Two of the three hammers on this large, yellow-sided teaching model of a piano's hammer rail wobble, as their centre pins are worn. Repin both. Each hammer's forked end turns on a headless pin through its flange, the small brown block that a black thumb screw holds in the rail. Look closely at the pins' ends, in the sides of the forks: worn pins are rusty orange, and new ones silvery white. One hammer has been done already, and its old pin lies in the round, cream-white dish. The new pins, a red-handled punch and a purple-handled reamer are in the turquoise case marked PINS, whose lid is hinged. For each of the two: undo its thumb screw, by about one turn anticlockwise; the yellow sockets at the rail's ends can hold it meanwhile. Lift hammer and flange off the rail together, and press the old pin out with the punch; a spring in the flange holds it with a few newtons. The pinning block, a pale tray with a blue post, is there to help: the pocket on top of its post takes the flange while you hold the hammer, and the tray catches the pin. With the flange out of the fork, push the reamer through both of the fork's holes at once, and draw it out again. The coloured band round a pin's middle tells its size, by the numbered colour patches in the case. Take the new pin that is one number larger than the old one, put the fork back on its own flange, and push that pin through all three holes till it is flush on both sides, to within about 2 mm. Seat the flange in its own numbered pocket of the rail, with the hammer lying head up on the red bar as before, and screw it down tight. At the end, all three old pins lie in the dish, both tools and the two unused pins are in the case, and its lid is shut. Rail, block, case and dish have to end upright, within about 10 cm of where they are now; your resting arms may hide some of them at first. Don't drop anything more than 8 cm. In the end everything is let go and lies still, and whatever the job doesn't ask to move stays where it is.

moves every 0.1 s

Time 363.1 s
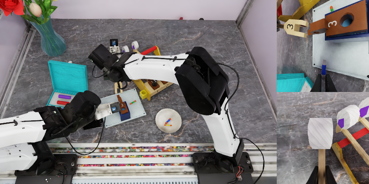C559 R478660375493574567600501510010 L464665331527575561526555421005

L508485508504500497495
L507487507504500497496
L507487507504500497496
L506489505503500498496
L504493503
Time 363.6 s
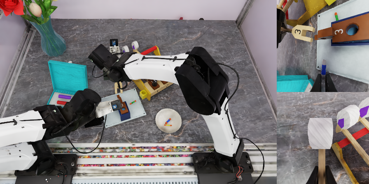C559 R478660375493574567600501510010 L466662333528572563527557422005

L502496501
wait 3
R500501498499500500491
R501502497498500499491
R501503495
R500503494497500499491
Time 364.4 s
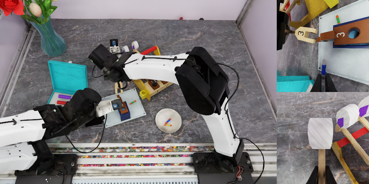C559 R479660374494575566600500510010 L466661333529572564527557423005

R499504494
R499503495
R499503497
R499504497
R498502498
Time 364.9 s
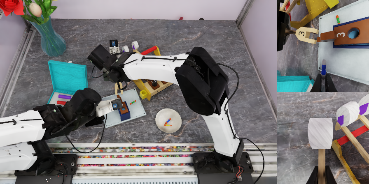C559 R479660373494575565600499510010 L466661333529572564527557423005

R498501498500500501491
R496500498
R495500497502500501491
R495499497503500501491
R495499498503500501491
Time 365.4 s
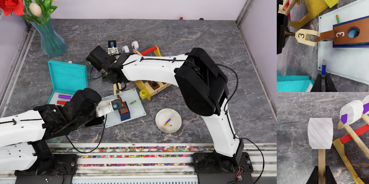C559 R477660372493575566599500511010 L466661333528572563527557423005

R497499499503501501491
R498500499503501501491
R498500499503501501491
R498500500
R498500500
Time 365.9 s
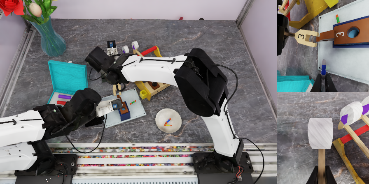C559 R477659372494574567599499511010 L466661333528572563527557423005

R498501500
R498501500
R498501500
R498501499
R498500499
R498500499
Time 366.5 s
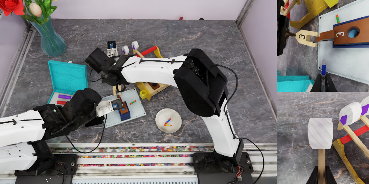C559 R477659372494573568599499510010 L466661333528572563527557423005

R498500499
R498500499
R498500498
R498500499
R495501497498497501491
R492502496496494501491
R489503495495490501491
R486504494494487501491
R485505493493485501491
R484505492492484501491
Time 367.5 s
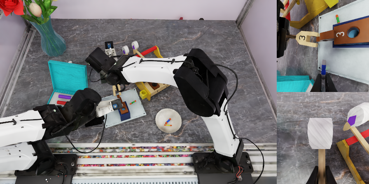C559 R475660372489574566598499518010 L466661333528572563527557423005

R486505492492485500491
R489505492493486500491
R492504492493489499491
R495504492493492499491
R497504491493494499491
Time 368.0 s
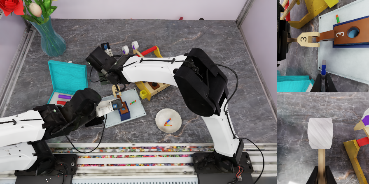C559 R472661370483577561596499528010 L466661333528572563527557423005

R498504491493494499491
R498504491493495499491
R497503491493495499491
R498503491494495499491
R497501492494495499491
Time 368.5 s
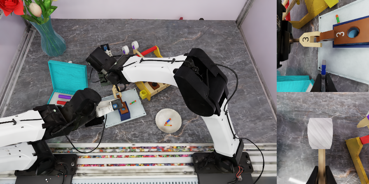C559 R472662369482579559595499530010 L466661333528572563527557423005

R497501494495496499491
R497500494495496499491
R495499494496494500491
R493499493496492500491
R490499493496490500491
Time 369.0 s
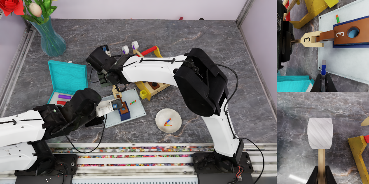C559 R471663367481581556594499534009 L466661333528572563527557423005

R489498493497489500491
R488498493497489500491
R488497493498488500491
R489497494498489500491
R491498495498490500491
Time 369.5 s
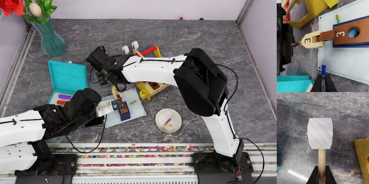C559 R469663366477582553591499542009 L466661333528572563527557423005

R492497496499493500491
R494497497499495500491
R496497497499497500491
R497498497498497500491
R497498497
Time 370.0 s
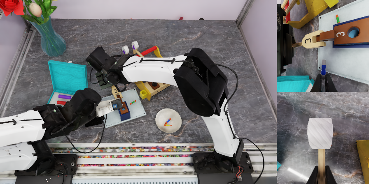C559 R469664365475582551589499545009 L466661333528572563527557423005

R498498497
R498498497
R498498497
R498498497
R498498497
R498498498
R498498498
R498498499
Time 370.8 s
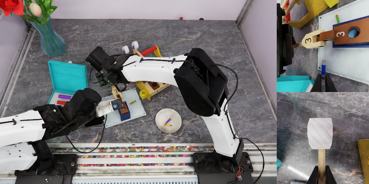C559 R469664365475583550589499547009 L466661333528572563527557423005

R498498500
R498498500
R498498500
R498498500
R498499500
R499499500
R499499500
R499499500
R499499500
R501499501500502501492
R503499502500504500492
R506499503499506500492
R508500505499508500492
R510500505499509499492
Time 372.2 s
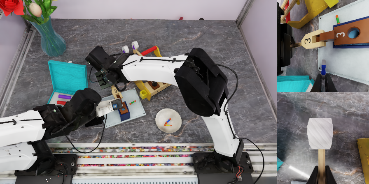C559 R469663365475584549590500545009 L466661333528572563527557423005

R512501506500510499492
R512500506500509498492
R512499506500509498492
R510498506500508498492
R509497507501508499492
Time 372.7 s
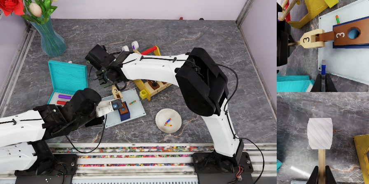C559 R470663365478584549592501540009 L466661333528572563527557423005

R508498507501507499492
R508500507501506499492
R507500507501505499492
R507500506501505499492
R507500506501505499492
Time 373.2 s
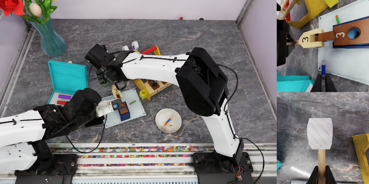C559 R470662365479585549592501539009 L466661333528572563527557423005

R507501506501505499492
R506501506501504499492
R505501505501503499492
R504501505
R503501504
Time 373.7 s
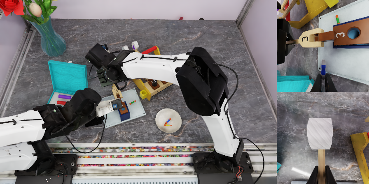C559 R471662365480585549594501535009 L466661333528572563527557423005

R502501503
R502501503
R502501503
R502501503
R502501503
R502501503
R501501502
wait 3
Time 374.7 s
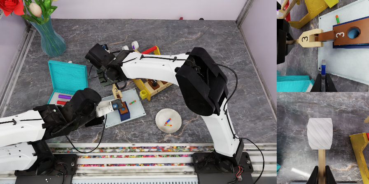C559 R471662366481585550594501535009 L466661333528572563527557423005

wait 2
R502501499
R503501499
R503501499
R504501499499501499492
R504501499
R504501499
R504501499
R503501498
R503501498
R503501498
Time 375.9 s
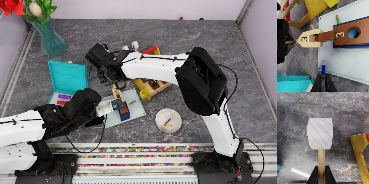C559 R471662366480584550594501535010 L466661333528572563527557423006

R503501498
R503501498
R502501499
R502500499
hold
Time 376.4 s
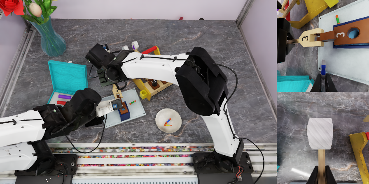C559 R472662366481585550594501534010 L466661333528572563527557423006

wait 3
R501501499
R502502497499500499491
R503503495498500499491
R503504494497500499491
R503504493497500499491
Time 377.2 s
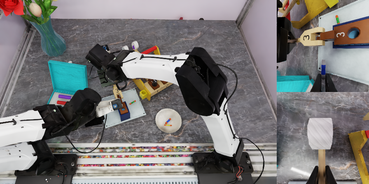C559 R473663365482586549594500534010 L466661333528572563527557423006

R502505492497500499491
R501505492497500499491
R501505492
R500504494
R500504494
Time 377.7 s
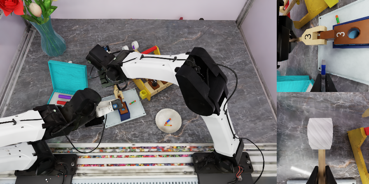C559 R473663365484586548594500533010 L466661333528572563527557423006

R499504494
R499504494
R499504495
R499504495
R499504495
R500503495
R500503496
R501502497
R500501499
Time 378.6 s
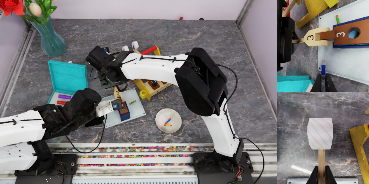C559 R473664363484587546594500534010 L466661333528572563527557423006

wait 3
L502501501499499500495
L505501502498499500495
L509502503496498500495
L513499505496498500495
L516494507497498498495
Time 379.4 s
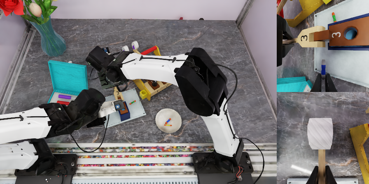C559 R473664363484587546594500534010 L468664333526575560526555421006

L515492508498498498495
L510494506499498498495
L507495504
L505495503
L504495503
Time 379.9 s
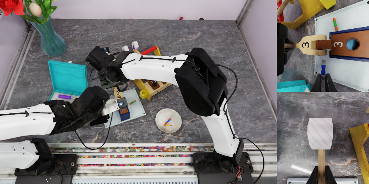C559 R473664363484587546594500534010 L470663333526576560528553420006

L504495503
L504494503
L504495503
L502497502
hold
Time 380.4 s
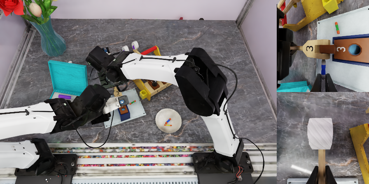C559 R473664363484587546594500534010 L471662334527575560529553420006

hold
hold
hold
L500500501
L501500502
L502499502501500500495
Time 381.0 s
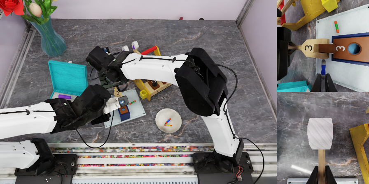C559 R473664363484587546594500534010 L471662334526576560528553420006

L503498502
L503498503503500500495
L504497504503500500495
L504497505504500500495
L505496505505499499495
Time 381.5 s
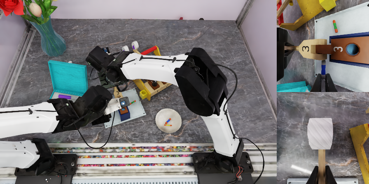C559 R473664363484587546594500534010 L471663334525576560527554420006

L506495505505499499495
L505495505505499499495
L505496505504500499495
L506495504504500498495
L506495504503500498495
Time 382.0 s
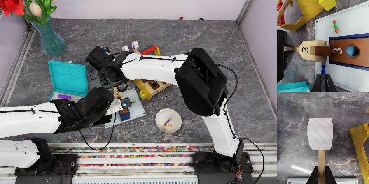C559 R473664363484587546594500534010 L471664334523575561526556421006

L506495504503500498495
L506495504503500497495
L506494504503500497495
L506494504503500497495
L505494504503500497495
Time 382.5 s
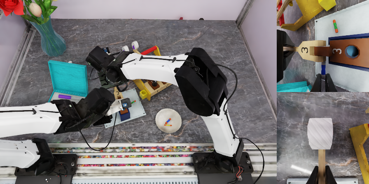C559 R473664363484587546594500533010 L472664334523575562526557422006

L505494504502500497495
L505494503502500497495
L505495503502500497495
L504495503502500497495
L504496502501501497495
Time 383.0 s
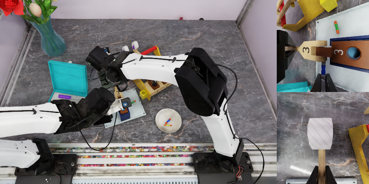C559 R474664363485587547594499534010 L472663335523574563526557422006

L504496502
L504497501
L503496502
L503496502
L503497501
L504497501
L504497501
L503497501
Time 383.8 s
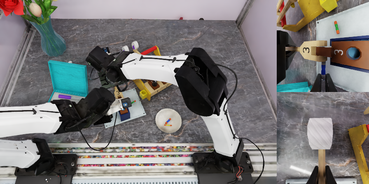C559 R474664363485587547594499534009 L472663335523574563526558422006

L503497501
L503497501
L503497501
L503498501
L503498501
L503498500
L503498500
L503498501
L503498501
L503498501
L503498500
L502498501
L502499501
L501499500499500498496
hold
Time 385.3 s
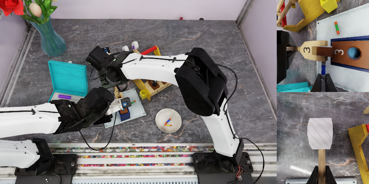C559 R474664363485587547594499533009 L472663335524574563526557422005

L501499499498500498496
L500499499497501498496
L500499499497501497496
L499498498497501498496
L498499498497501498496
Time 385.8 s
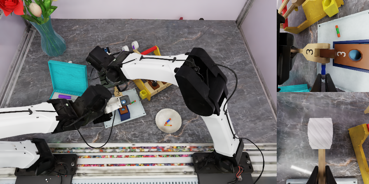C559 R473664363484587546594500533009 L473661335529573561529554421005

L496502497496501500496
R502499503 L491506497495500503496
R502499503 L490505497496499504496
R502499503 L489504498497499505496
R502499502 L489504498498498505496
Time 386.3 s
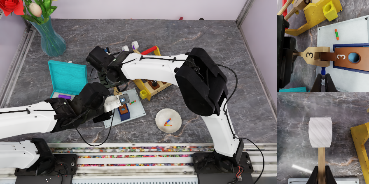C559 R473664363483587546594501533009 L474661335533574559530551420005

R501499502 L489504498498498506496
R501499502 L489504498498498506496
R501499502 L489505498498498506496
R501499502 L489505498498498506496
R501499502 L489505498498498506496
R501499501 L489504498498498506496
R502499501 L490505498498498506496
R502499501 L490505497498499505496
